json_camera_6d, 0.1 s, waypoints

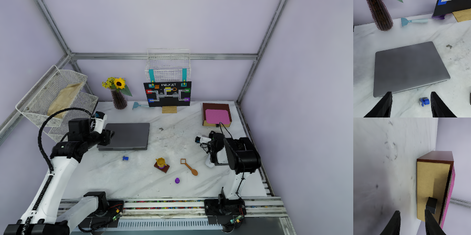R 234 112 1000, 5 -43 90, 5 -90 -43, 32. L -345 76 766, 15 -15 98, 98 16 -12, 48. Camera 881, 1 -63 -78
{"right": {"position": [0.234, 0.112, 1.000], "rotation": [-0.997, -0.067, 0.027, 0.049, -0.902, -0.429], "gripper": 0.032}, "left": {"position": [-0.345, 0.076, 0.766], "rotation": [0.139, -0.976, -0.166, 0.979, 0.160, -0.124], "gripper": 0.048}}

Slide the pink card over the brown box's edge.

{"right": {"position": [0.232, 0.075, 0.992], "rotation": [-0.998, -0.049, 0.032, 0.023, -0.829, -0.558], "gripper": 0.031}, "left": {"position": [-0.344, 0.076, 0.766], "rotation": [0.146, -0.975, -0.166, 0.978, 0.168, -0.127], "gripper": 0.048}}
